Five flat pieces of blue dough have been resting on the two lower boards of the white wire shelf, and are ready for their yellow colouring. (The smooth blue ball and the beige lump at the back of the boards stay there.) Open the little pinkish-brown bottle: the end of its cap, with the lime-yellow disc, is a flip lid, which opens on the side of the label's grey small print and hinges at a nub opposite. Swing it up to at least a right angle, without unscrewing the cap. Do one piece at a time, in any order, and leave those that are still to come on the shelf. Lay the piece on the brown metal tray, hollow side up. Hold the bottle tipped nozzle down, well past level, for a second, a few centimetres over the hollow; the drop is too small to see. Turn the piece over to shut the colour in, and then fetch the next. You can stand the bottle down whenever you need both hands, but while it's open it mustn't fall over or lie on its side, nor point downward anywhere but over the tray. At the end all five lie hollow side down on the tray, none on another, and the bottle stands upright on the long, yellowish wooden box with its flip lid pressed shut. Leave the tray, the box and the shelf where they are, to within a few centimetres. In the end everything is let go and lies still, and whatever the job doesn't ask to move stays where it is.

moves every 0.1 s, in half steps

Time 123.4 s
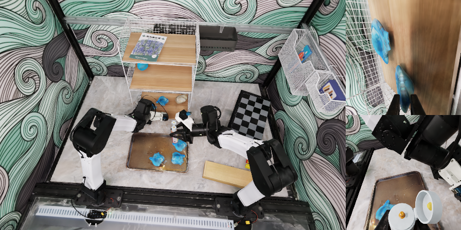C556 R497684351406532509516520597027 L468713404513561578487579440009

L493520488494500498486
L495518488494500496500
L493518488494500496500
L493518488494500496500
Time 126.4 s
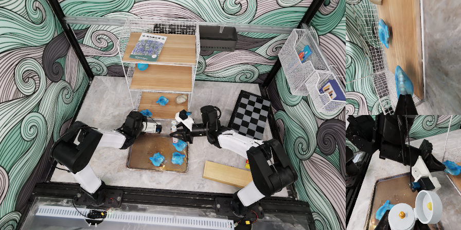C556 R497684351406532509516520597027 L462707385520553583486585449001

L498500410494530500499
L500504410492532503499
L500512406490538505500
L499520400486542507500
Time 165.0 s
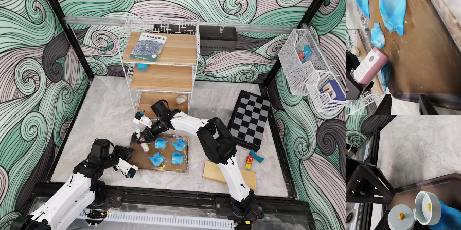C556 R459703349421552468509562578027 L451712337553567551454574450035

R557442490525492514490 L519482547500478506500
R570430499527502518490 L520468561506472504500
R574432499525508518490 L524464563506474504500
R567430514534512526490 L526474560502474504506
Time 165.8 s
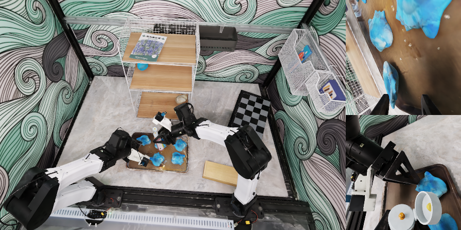C556 R479692347411545490509539592027 L458713348540575553456567439040

R555434538555524536490 L521488543508490497500
R536442532542518529490 L525488542510494495495
R518450527529510520490 L525488544510494495495
R505458520519506515490 L518492533510496495475
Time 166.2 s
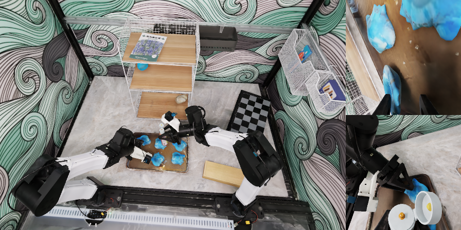C556 R484688350407535503512523596027 L459716351539575554457566439031

R507472512511504509490 L511494521510496495478
R509478507507504508490 L507492514508496495488
R510482505504504506490 L504500506504496498500
R508484503504504504490 L502502502502496500486
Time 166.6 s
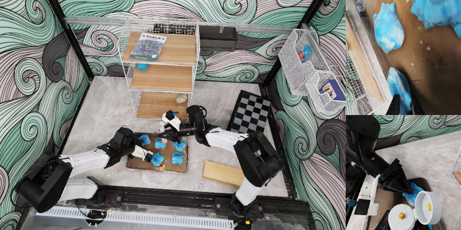C556 R484686352406533505513521597027 L461715353540572557459570441010

R504488502 L500502502502496500486
R502494500 L498508498498496502494
L496510494
R502506500 L496510494
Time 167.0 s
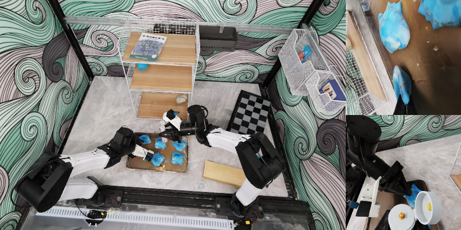C556 R484684352405532506513519597027 L461714354540570558460571442002

L496510494
L496506496
L498500498
L502486504508500495498
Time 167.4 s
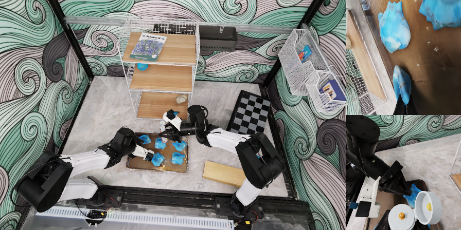C556 R485684352405532507513519597027 L461714354540570559461571442002

L507470512517500489498
L509458515525500484498
L513448521529500480498
L518442527531502480499
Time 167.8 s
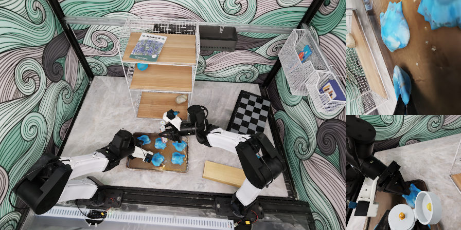C556 R485684352405532507513519597027 L461714353542567561463574444002

L520440529529502480499
L520436531529502480499
L520436531529502480499
L520436529529502480499
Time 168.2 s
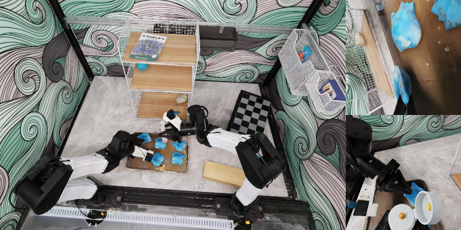C556 R485684352405532507513519597027 L462712355544561566466579449002

L520436529529502480499
L520436527529502480499
L518440525527502482499
L516448523523502484499
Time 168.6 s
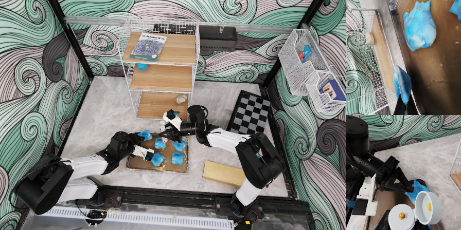C556 R485684352405532507513520597027 L463708357547554570470584456002

L513454519519502487499
L513458517515502489499
L511462515513502489499
L511464515513502491499
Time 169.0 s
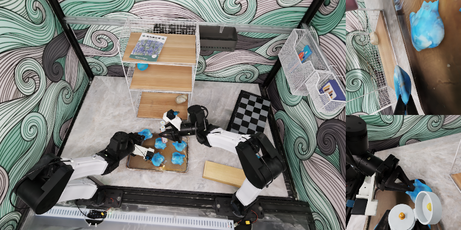C556 R485684352406532506513520597027 L463706357548551572472586458002

L511466513511502491499
L511474509510502493499
L507480508506502496499
L504486506
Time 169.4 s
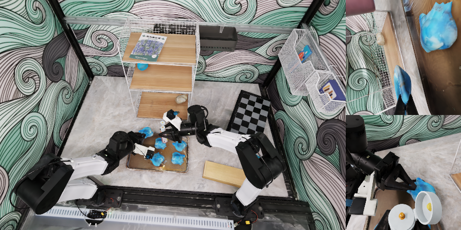C556 R485684352406532506513520597027 L464704358550547573474588461002

L502490504
L502492504
L502494504
L500496502
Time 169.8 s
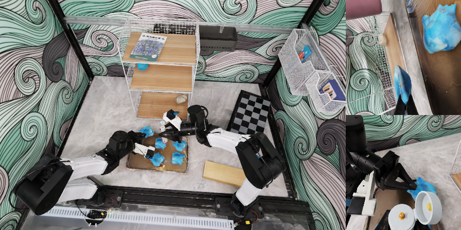C556 R485684352406532506513520597027 L465703359551546573474589462002

hold
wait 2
L498504500
L500504500
L498504500
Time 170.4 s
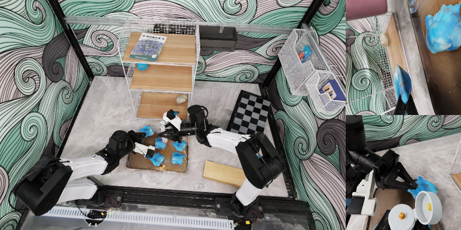C556 R485684352406532506513520597027 L465702359551545573475589463002

L498506498
L498506498
L498506498
L498504498
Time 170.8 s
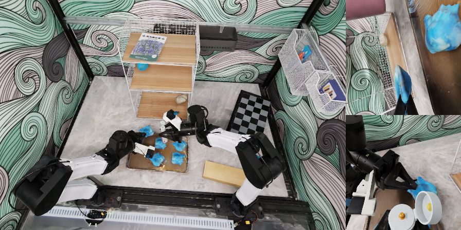C556 R485684352406532506513520597027 L465702359551545573474589463002

hold
hold
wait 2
L500502500475478464499
L500502500451458429499
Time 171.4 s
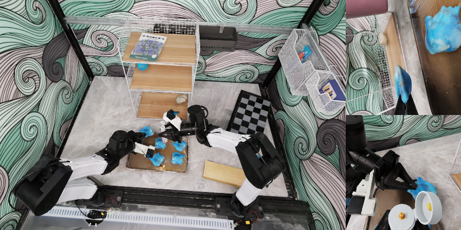C556 R485684352406532506513520597027 L465703359551546573477589460001

L500502500431440400499
L500500500420430385499
L500502500415426375499
L500502500413424372499
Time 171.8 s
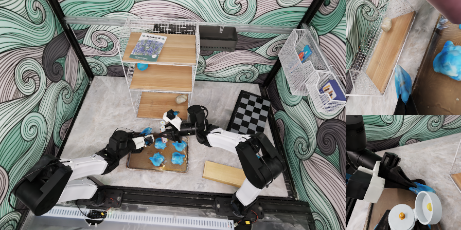C556 R485684352406532506513520597027 L465703359551546573541562433001

L500500500411422370499
L500500500411422370499
L500500500411422370499
L500502500411422370499
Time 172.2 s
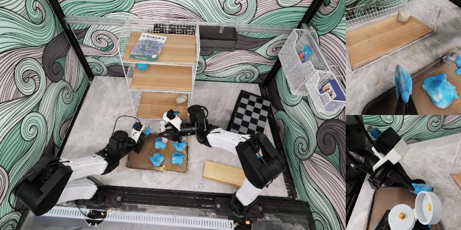C556 R485684352406532506513520597027 L465703359550546573581504441001

L500502500411422370499
L500502500411422370499
L497502492423452399499
L493504484437482426499
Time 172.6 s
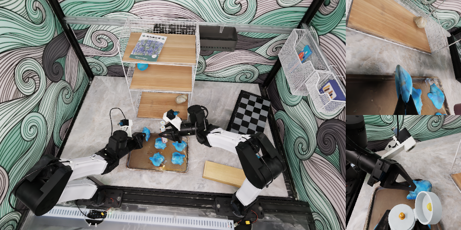C556 R485684352406532506513520597027 L464703359552546572575435488001

L492506474448506445499
L500506466457522455499
L509508457459534461499
L513506455461538463499
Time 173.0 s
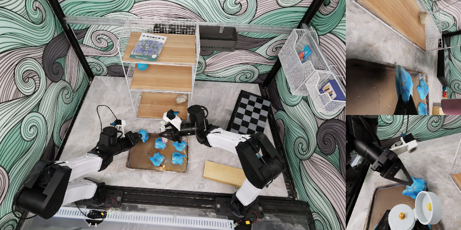C556 R485684352406532506513520597027 L460704357564547560558419501001

L515506453463542462499
L515508453463542462499
L513512449463544462499
L511512449465544462499
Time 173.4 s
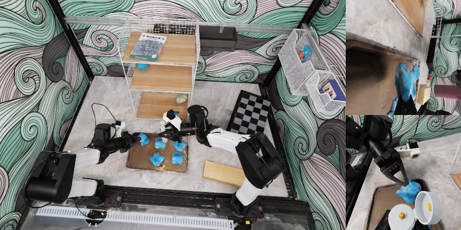C556 R485684352406532506513520597027 L459706354578545544546412509001

L511522457476536470499
L514532463485528479499
L514522469493520486525
L511506481501514490525
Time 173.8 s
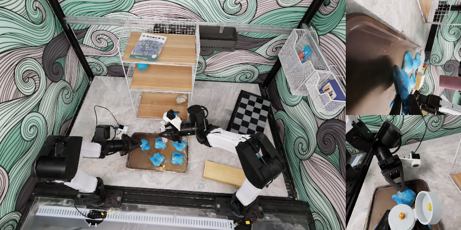C556 R485684352406532506513520597027 L460711349587541528537409516017

L507494489505510492517
L505498490504508494500
L503502490500506496500
L503504490
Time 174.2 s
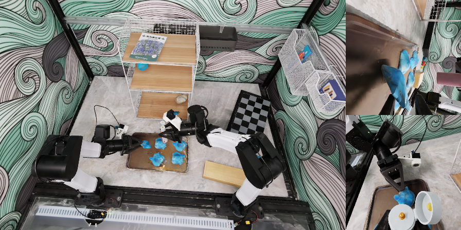C556 R485684352406532506513520597027 L460710349588538527536408513025

L497508488496504506500
L489512489493502517500
L473514486490500527500
L459512487490498533500
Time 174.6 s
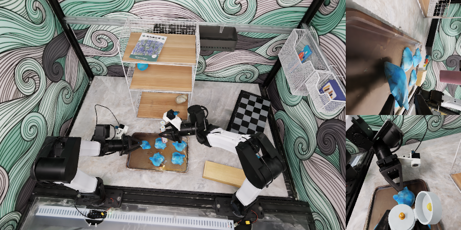C556 R485684352406532506513520597027 L459710349587543525541410512025

L445502480498504534500
L438494468504510534500
L445472462504512526486
L455452457497510518486
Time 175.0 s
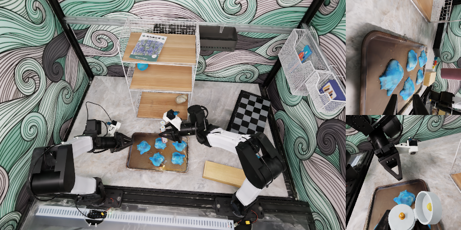C556 R485684352406532506513520597027 L450705349581551528552415506016

L475466458530534524481
L489488461564556532488
L501508462593576540500
L500510472611584543500
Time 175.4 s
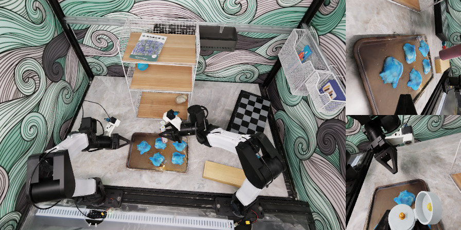C556 R485684352406532506513520597027 L448701347581553525559427465000

L499508480621588544500
L499506482627590546500
L499506486590564534500
L499506486554540522500
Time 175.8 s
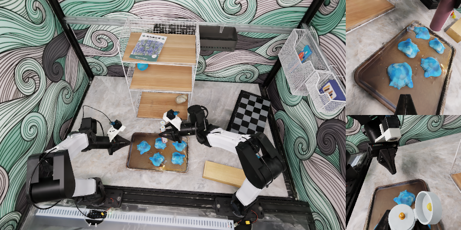C556 R485684352406532506513520597027 L448701346581553524546468417000

L499506486523520512500
L499506488509510509500
L499506486500504506500
L499506486496502504500
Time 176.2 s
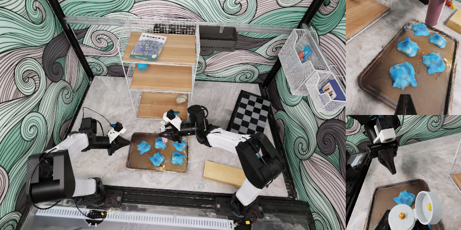C556 R485684352406532506513520597027 L448701346581554524539481410000

L499504488494500504500
L499504490
L500502494
hold
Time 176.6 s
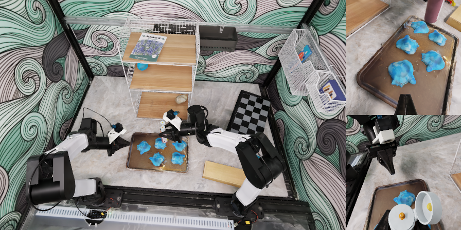C556 R485684352406532506513520597027 L447702345580555523540481410000

hold
hold
hold
L522480499504510496500
L546462495507518491500
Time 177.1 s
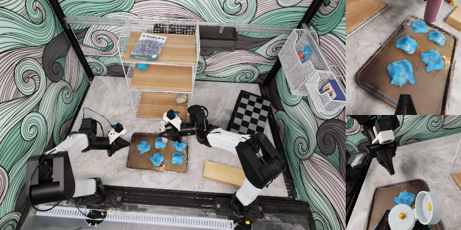C556 R485684352406532506513520597027 L449701344580556521538480410000

L566444494511528487500
L574432497513530483500
L570432499513528481500
R511502487502492502490 L570430497511528481500
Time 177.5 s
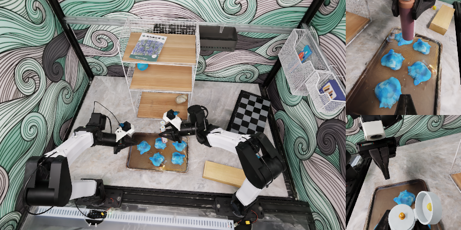C556 R485684352406532506513520597027 L458695343584552512524484404000

R524504474506482504490 L572428497513530479500
R532504466508476505490 L572426499513528479500
R532506446511468507490 L572428499511530479500
R529502430515462509490 L574430499511530479500
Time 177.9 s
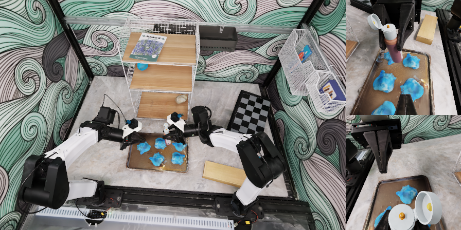C556 R489686350405531501507518598027 L468686341588547502508489401000

R527498422515462509490 L572434499511530479500
R526492416517460511490 L576438497511530479500
R528490414519458513490 L580442495509530481500
R527492420517462513490 L574448497509526481500
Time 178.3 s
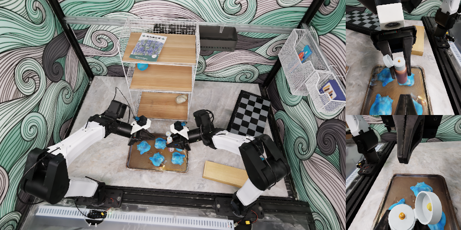C556 R493688339405529485488510599027 L481677340591541489490494401000

R530498416515460511490 L568464497507518485500
R532498414513462511490 L558480498505510488500
R531498418511462511490 L552490501503506490500
R524490438509472511490 L536496506501504492500
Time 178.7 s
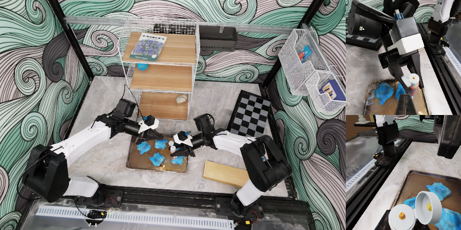C556 R497691329408528472471503596027 L489673338592537483483498401000

R515484459505482510490 L532508506
R509480477503490510490 L532514504
R503478486501492508490 L534516502
R503476488499494508490 L526514504
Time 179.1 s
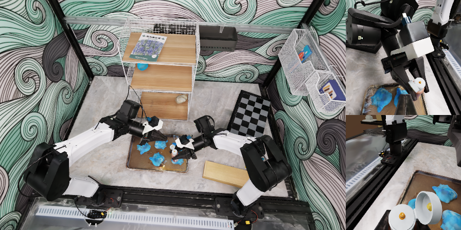C556 R498691326409528468467500594027 L493674337592535482482497402000

R501476490496496506490 L523512509
R501480492498496506490 L523512509
R500484496 L526514504
R500490498 L526516504
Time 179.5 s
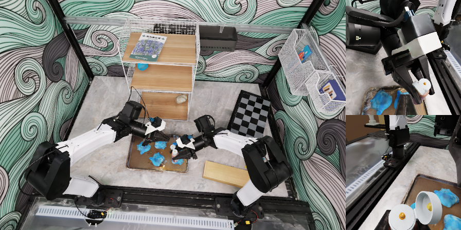C556 R498689325409525466465500594027 L496675337592535482482497402000

L524514504
L520512507
L515510507
L511510507
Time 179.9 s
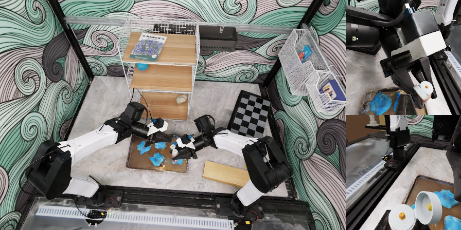C556 R498688325409525466465500594027 L497675336592535483483497402000

L511510507
L509510507
L508510505
L506508504
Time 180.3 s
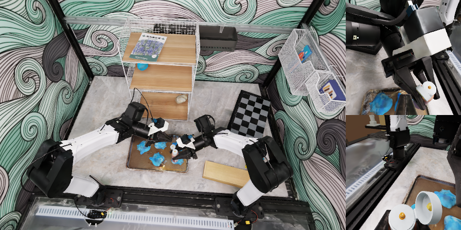C556 R498688325409525466465500594027 L498676337592535483483497402000

L504502502
hold
hold
hold
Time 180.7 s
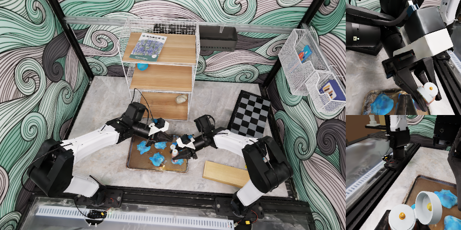C556 R498688325409525466465500594027 L498676337592535483483498402000

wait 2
L501502490
L505502478500498502500
L512498465
L517488459
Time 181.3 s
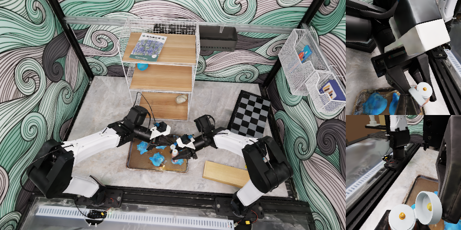C556 R498688325409525466465500594027 L500679333591537482483495402000

L520474467506496496500
L520472469506498496500
L516478467
L512482465
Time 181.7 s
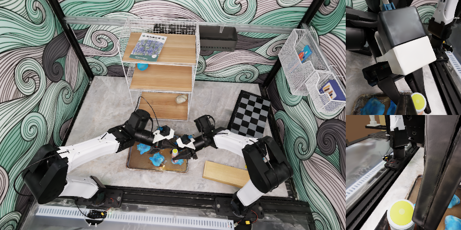C556 R498689325409525466465500594027 L503677330592538486486499401000

L508484467
L508484463498506496500
L508484463498508494500
L504490464496512494500
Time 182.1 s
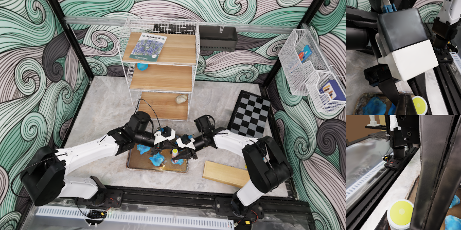C556 R498689325409525466465500594027 L504677330592538491490500401000

L500496466496512494500
L500500466494514494500
L498502468494514496500
L498502466494514496500
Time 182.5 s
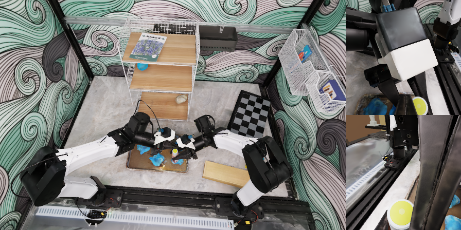C556 R498689325409525466465500594027 L504678330592537491490502401000

L498500466492514499500
L498500466492514499500
L498500466492514499500
L498500466492514499500
L498500468492514499500
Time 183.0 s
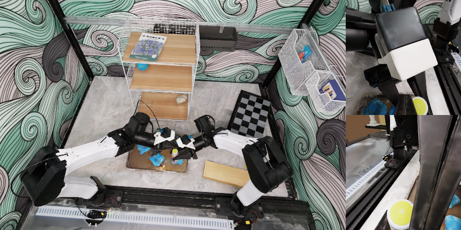C556 R498689325409525466465500594027 L504678330593537491490502401000

L498500468492514499500
L498500470492512499500
L498498472494512498500
R500498506 L498498474494510498500
